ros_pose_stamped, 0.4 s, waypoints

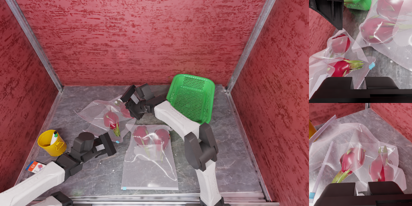R 412 45 139, 32 68 -66, 90 -44 -1, 0. L 284 178 99, 71 -42 -56, -70 -41 -59, 0. Camera -119 -61 886, 64 -1 -77, 0 -100 1
right_pose: {position: {x: 0.4118, y: 0.0445, z: 0.1387}, orientation: {x: -0.774, y: -0.480, z: -0.348, w: 0.224}}
right_gripper: {position: 0.0000}
left_pose: {position: {x: 0.2835, y: 0.1776, z: 0.0989}, orientation: {x: -0.700, y: 0.540, z: -0.463, w: 0.061}}
left_gripper: {position: 0.0000}

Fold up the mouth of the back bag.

right_pose: {position: {x: 0.4125, y: 0.0449, z: 0.1403}, orientation: {x: -0.774, y: -0.479, z: -0.348, w: 0.224}}
left_pose: {position: {x: 0.3014, y: 0.1918, z: 0.0772}, orientation: {x: -0.576, y: 0.667, z: -0.445, w: 0.160}}
